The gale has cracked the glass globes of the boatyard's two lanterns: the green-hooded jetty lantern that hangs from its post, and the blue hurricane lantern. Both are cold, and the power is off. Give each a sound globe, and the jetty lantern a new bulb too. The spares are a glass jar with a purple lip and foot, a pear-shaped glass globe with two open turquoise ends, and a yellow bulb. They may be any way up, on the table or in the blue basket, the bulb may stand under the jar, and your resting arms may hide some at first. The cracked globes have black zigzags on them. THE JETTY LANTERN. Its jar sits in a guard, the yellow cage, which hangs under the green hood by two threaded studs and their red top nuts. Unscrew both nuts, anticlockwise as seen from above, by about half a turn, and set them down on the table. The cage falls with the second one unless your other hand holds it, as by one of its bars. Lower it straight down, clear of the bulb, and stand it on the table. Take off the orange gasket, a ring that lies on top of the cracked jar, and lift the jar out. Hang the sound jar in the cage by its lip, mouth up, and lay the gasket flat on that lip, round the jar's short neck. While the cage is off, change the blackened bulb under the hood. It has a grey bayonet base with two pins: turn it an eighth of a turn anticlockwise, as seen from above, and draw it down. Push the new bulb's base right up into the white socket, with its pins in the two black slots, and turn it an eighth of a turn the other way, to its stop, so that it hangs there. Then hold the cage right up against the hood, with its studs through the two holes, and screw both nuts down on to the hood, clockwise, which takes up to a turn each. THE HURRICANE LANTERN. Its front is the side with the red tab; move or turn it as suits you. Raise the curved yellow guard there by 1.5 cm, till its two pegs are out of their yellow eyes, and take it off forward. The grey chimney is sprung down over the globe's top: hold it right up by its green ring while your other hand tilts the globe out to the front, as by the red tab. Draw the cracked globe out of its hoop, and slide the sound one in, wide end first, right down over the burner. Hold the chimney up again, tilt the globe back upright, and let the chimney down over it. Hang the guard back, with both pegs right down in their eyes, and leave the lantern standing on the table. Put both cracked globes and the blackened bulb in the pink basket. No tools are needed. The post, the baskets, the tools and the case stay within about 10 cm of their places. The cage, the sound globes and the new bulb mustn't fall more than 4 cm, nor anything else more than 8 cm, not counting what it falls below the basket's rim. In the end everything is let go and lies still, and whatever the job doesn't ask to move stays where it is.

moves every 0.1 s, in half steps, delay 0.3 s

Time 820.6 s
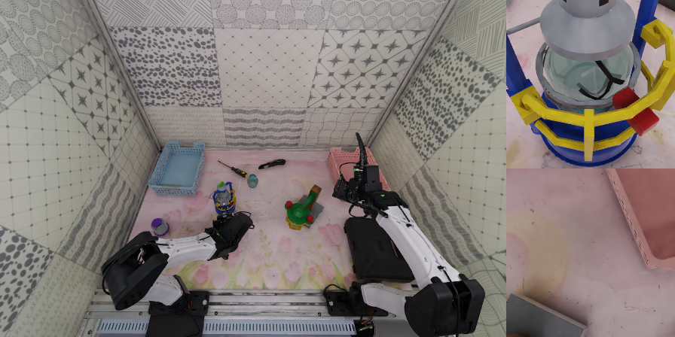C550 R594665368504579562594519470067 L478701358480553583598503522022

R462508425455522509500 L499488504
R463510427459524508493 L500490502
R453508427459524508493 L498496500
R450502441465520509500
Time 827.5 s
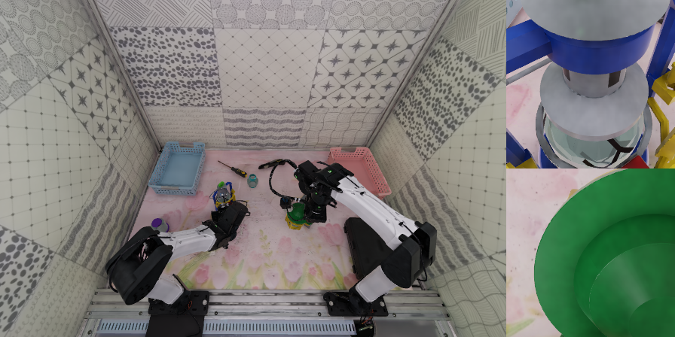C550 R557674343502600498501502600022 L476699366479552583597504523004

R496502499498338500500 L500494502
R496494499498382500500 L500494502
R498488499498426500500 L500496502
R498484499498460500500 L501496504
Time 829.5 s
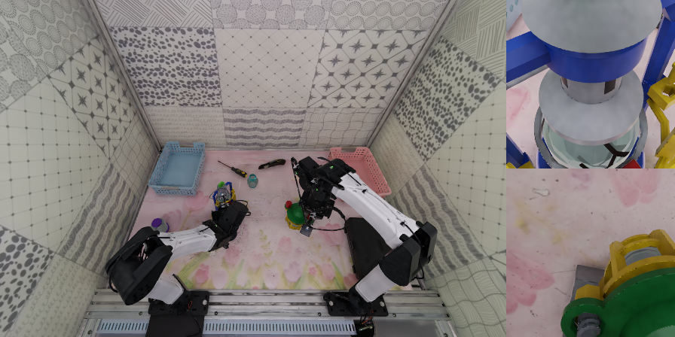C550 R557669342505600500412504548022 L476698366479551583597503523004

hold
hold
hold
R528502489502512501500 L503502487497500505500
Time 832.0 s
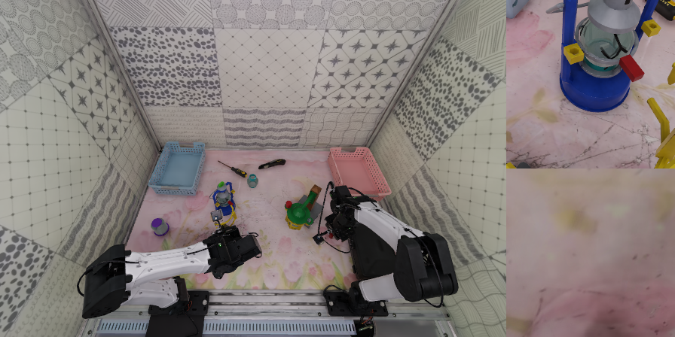C550 R587708341502600500455501589022 L476688338478556580594490533004

R505536486494504500500 L431564487460506512500
R503528489494504500500 L447562493470518504500
R504522493496504499500 L451562502480528495500
R504520493496504499500 L450560505484526494500
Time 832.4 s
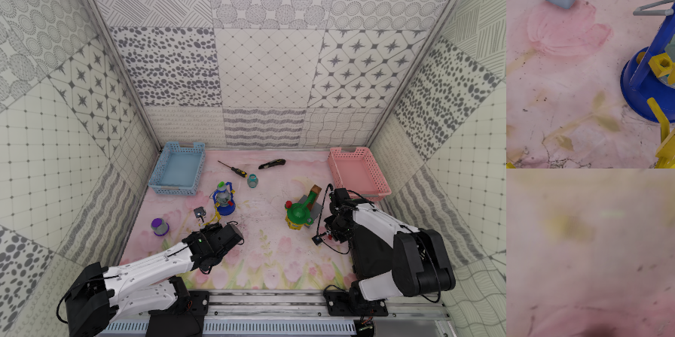C550 R587711341502600500456501590022 L461692340471563572590494542004

R504520491496504499500 L468544506492532502500
R504520491496504499500 L490532509499538511500
R504518491 L483534506502534516500
R503510495 L475530508505530519500
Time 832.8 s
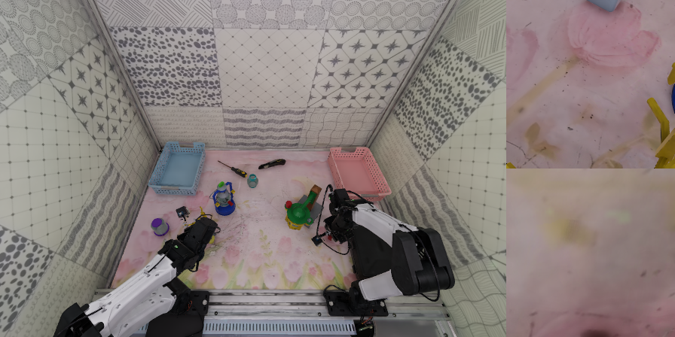C550 R587711341502600500456501590022 L450696342475564573590488542004

R502504500 L471520522509528520500
L468518535512526524500
L477516549512524524500
L493514562510522522500
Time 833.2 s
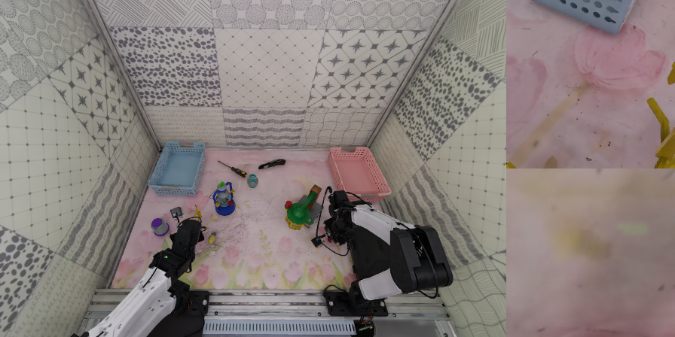C550 R587713340502600498458503591022 L442697345474555579593492536004

L524516577506522515500
L544518584506522507500
L546510569507518502500
L555506569512516499500
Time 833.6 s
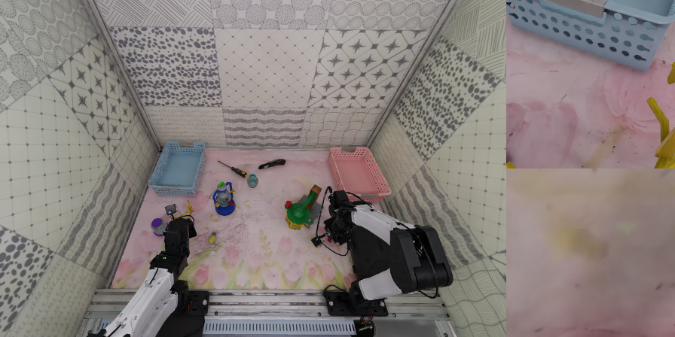C550 R587713340502600498458503591022 L435699353468549581593502536004

L554504567516514496500
L549518554507512496500
L538528534503510495500
L533528523505510495500
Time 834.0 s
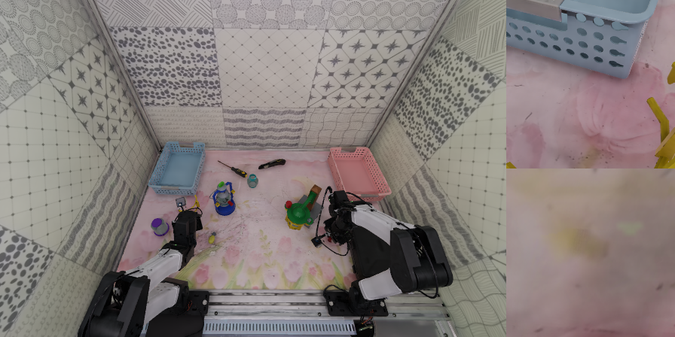C550 R587713340502600498458503591022 L440704363471548583595504531004

L529538515500510494500
L527538508497510495500
L523536500495510497500
L522534497493510498500
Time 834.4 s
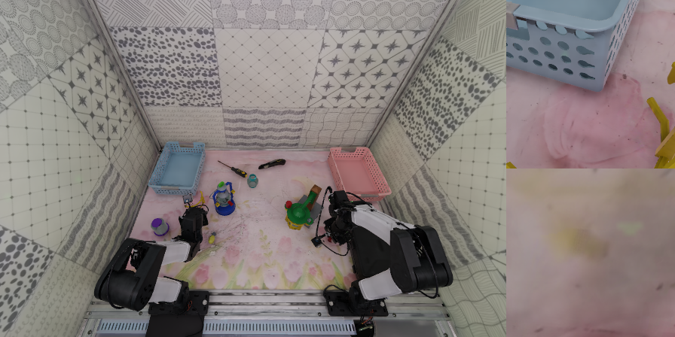C550 R587713340502600498458503591022 L443707367471546584595503531004

L518540491489510499500
L515544488487510499500
L515546486485510500500
L514550482485510500500
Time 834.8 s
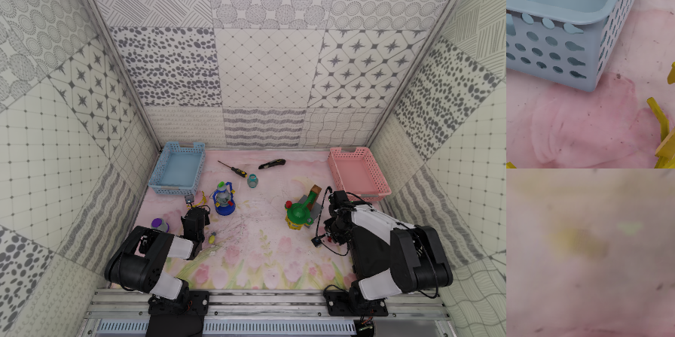C550 R587713340502600498458503591022 L444709369472545585595502531004

L514544482485510500500
L514540482487510499500
L514538482487510499500
L513538480485512500500
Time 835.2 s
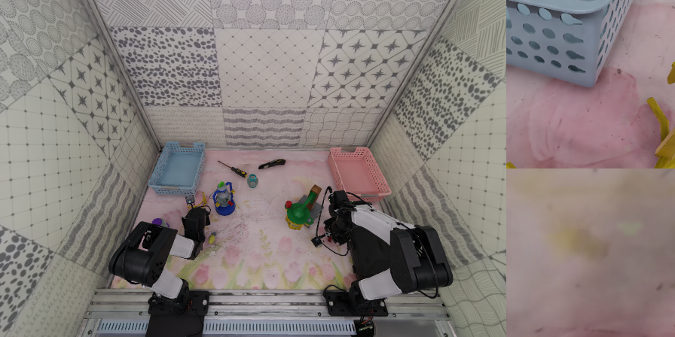C550 R587713340502600498458503591022 L444711369471546584595503531004

L513540478485512500500
L513540478484512500500
L514536482485510500500
L512524491489508499500
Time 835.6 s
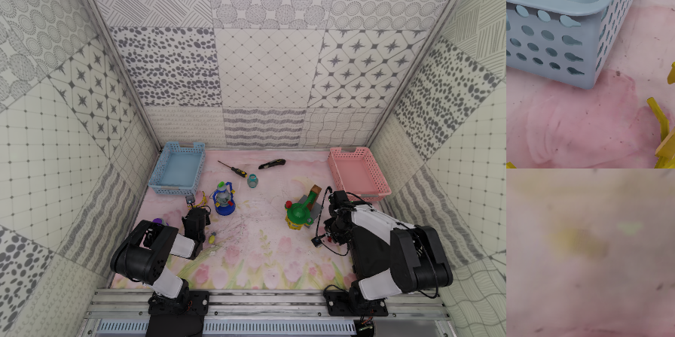C550 R587713340502600498458503591022 L444711369472545585595502530004

L508518492492506500500
L505512495494504500500
L503508495
L501504498
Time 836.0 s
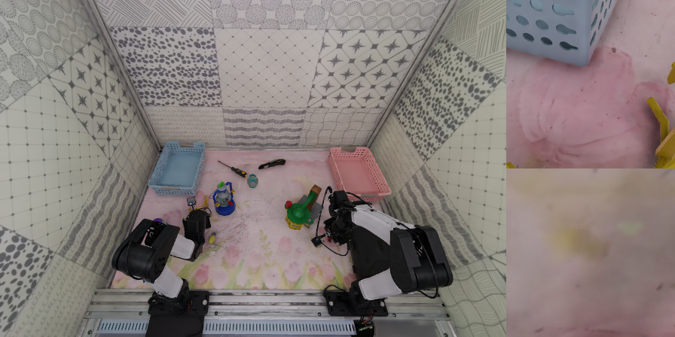C550 R587713340502600498458503591022 L445714367475549583596503527004

hold
hold
hold
R500500500500500500514 L498500500500500502518
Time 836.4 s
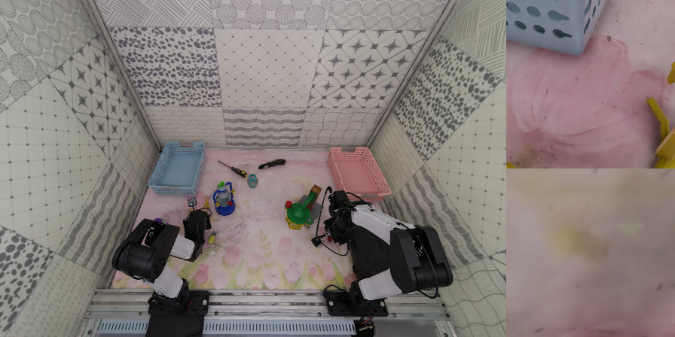C550 R587713340502600498458503591022 L446715367476551583597503526004

R500500500500500500513 L498500500500498502518
R500500500500500500508 L498500500500498502512
hold
L496498501
L496496501
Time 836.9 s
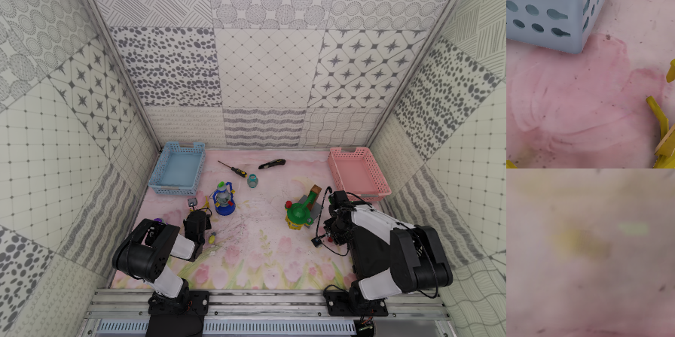C550 R587714340502600498458503591034 L446716366477551583597503525021

L496496501
L499498502
R498470500 L503486481
R498440499 L508476457
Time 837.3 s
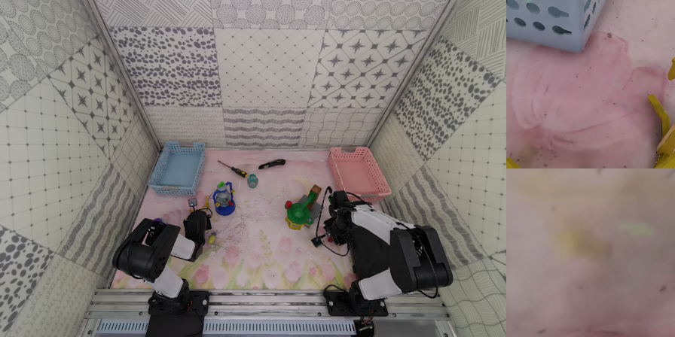C550 R587714340502600498458503591034 L445716366475551582596504526021

R499430502 L509472452500498500500
R493412496506506500500 L526472456503504497500
R489410480506510500500 L543482460503510497500
R485408465504514501500 L559488456503516497500
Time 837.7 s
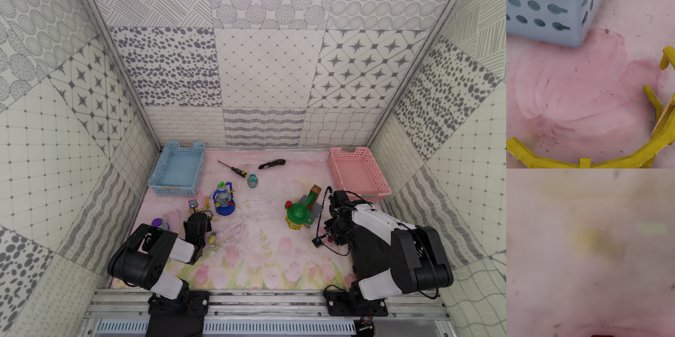C550 R587709339503600496458505591034 L447712362477549584597504525021

R474404471505518503500 L566484460505518497500
R466406480505522503500 L568482468509518494500
R462406487505524503500 L571482472511518493500
R470430489503520503500 L546488480509510494500
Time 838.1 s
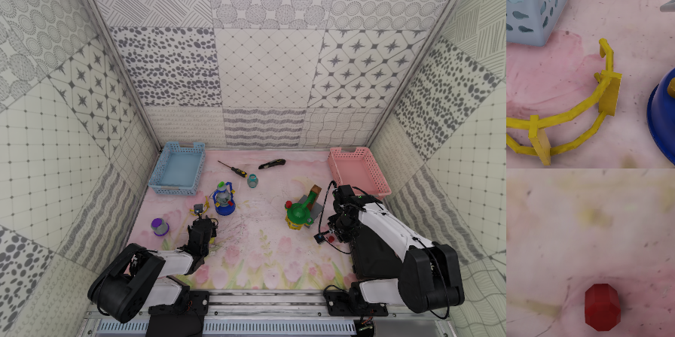C550 R586697336502600499463501593034 L458709357486547587599503514021

R468432498505522503500 L547482484511510493500
R463430507505524505500 L556478484515514492500
R450418521510526506500 L575474479516520492500
R461438518507522504500 L554478486512514491500
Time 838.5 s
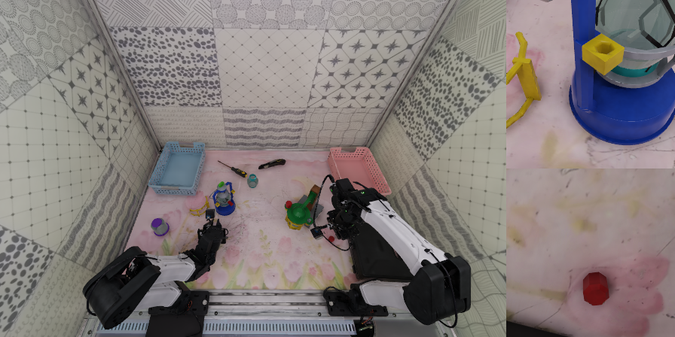C550 R581686335501600500472501596034 L468707353497544590600502503021

R456446513505524505500 L553472491514512490500
R450446513503526505500 L562468491516514490500
R435434521506528509500 L582466483518522489500
R451446519506522509500 L566464493515516488500
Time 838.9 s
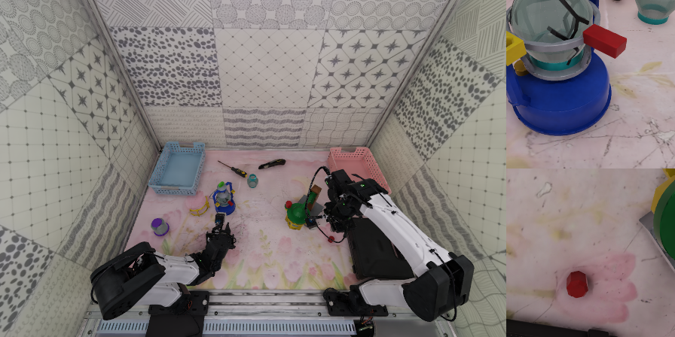C550 R575677338500600503482497598034 L478706350507540591600502491021

R449454519504524507500 L569454497517516485500
R444456525504524507500 L575452495519518485500
R426450535506524509500 L592454487519524487500
R443460529506520507500 L570460492515516488500
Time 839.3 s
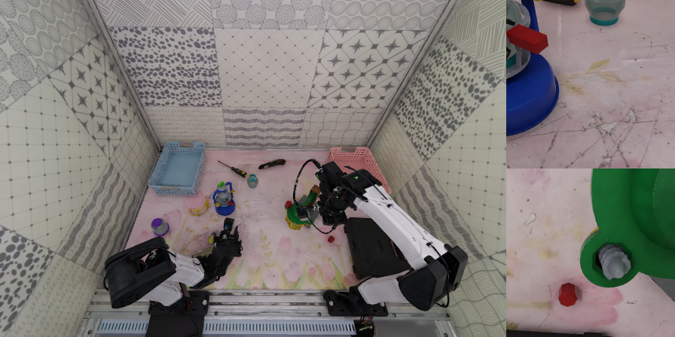C550 R568669341498600505493495600034 L489705347518536592598501480021

R444466533506520507500 L572454492517518485500
R441472538504520507500 L576454491517520485500
R427472547504520509500 L591456483517524487500
R440478538506516507500 L573460488514520488500
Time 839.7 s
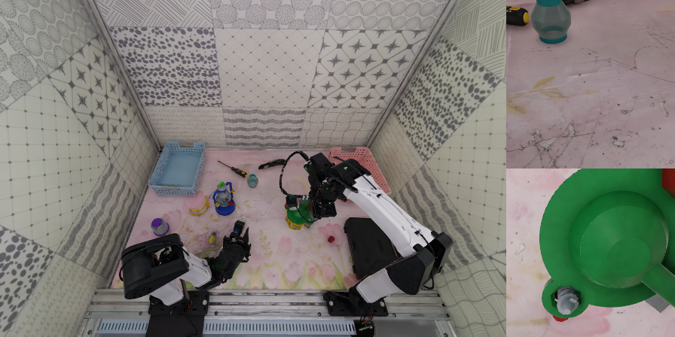C550 R559664346496600506502494600034 L500702344530530591595501469021

R439486534504516507500 L577456487515522486500
R433490536504518507500 L580458484515524488500
R422490543504518509500 L592462479515530488500
R433494536504514509500 L578462482514526488500
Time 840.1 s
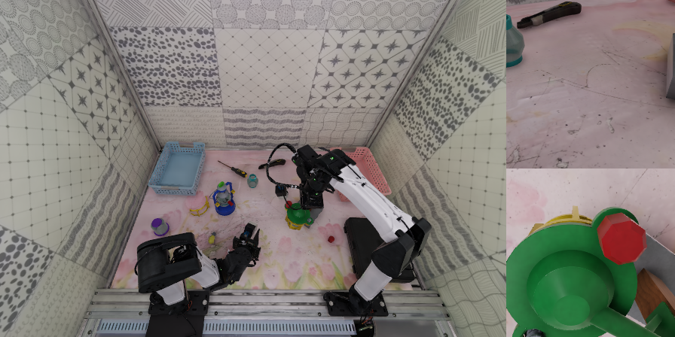C550 R550663353495600506511494599034 L511699342539524589592501460021

R457492519504528509500 L568462485512522489500
R477486506502538510500 L560464485512520489500
R484482504503544512500 L558468485510520491500
R483482504503542512500 L550472485508518492500
